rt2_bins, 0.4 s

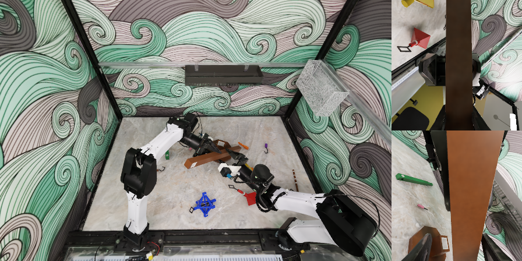R 298 -61 200, 76 65 -1, 37 -42 83, 61. L 281 -23 239, -40 -87 -29, 36 -43 83, 28. Camera -135 75 876, 65 -1 -76, -1 -100 1

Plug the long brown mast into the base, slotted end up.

0 128 128 128 128 128 128 85 128 128 128 128 128 128 255
